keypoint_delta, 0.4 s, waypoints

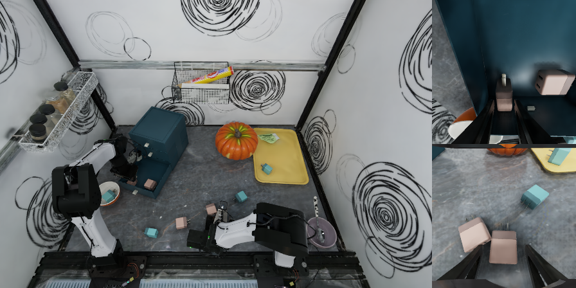R 31 858 298, 14 66 74, 98 1 -19, 69. L -399 824 471, -1 100 1, 95 1 -32, 34. Camera 887, 1 77 64, 100 -1 0

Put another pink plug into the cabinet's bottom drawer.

R496504506502501501510500494 L500431444494496564503488558
